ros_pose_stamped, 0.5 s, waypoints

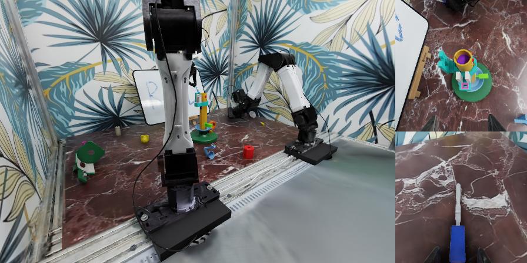R 501 -368 17, 78 -33 -53, -39 -92 -1, 34. L 313 74 276, 24 -67 -70, -97 -19 -15, 46. Camera -301 462 349, 77 -53 -36, -57 -82 0
right_pose: {position: {x: 0.5015, y: -0.3682, z: 0.0168}, orientation: {x: 0.858, y: -0.176, z: 0.473, w: 0.093}}
right_gripper: {position: 0.0342}
left_pose: {position: {x: 0.3131, y: 0.0743, z: 0.2758}, orientation: {x: 0.695, y: -0.608, z: 0.337, w: 0.185}}
left_gripper: {position: 0.0455}

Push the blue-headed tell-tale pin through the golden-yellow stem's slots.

right_pose: {position: {x: 0.5003, y: -0.3672, z: 0.0141}, orientation: {x: 0.863, y: -0.165, z: 0.469, w: 0.093}}
right_gripper: {position: 0.0341}
left_pose: {position: {x: 0.3131, y: 0.0742, z: 0.2763}, orientation: {x: 0.697, y: -0.607, z: 0.335, w: 0.185}}
left_gripper: {position: 0.0456}
